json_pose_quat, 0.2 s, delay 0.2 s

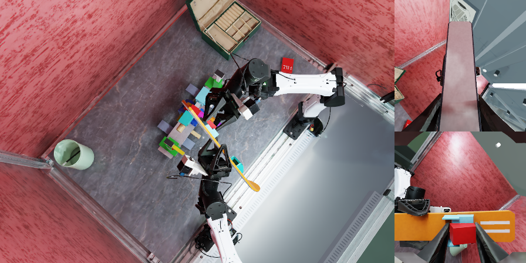R 243 77 492, -11 98 18, 70 -5 71, 42. L 195 99 433, 39 -70 60, -68 22 70, 53. Camera 149 255 1323, 13 -16 -98, -77 -64 0
{"right": {"position": [0.243, 0.077, 0.492], "rotation": [0.325, -0.204, -0.608, -0.695], "gripper": 0.042}, "left": {"position": [0.195, 0.099, 0.433], "rotation": [0.781, 0.447, -0.002, 0.436], "gripper": 0.053}}

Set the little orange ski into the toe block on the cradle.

{"right": {"position": [0.244, 0.080, 0.490], "rotation": [0.319, -0.208, -0.612, -0.693], "gripper": 0.064}, "left": {"position": [0.196, 0.098, 0.432], "gripper": 0.012}}
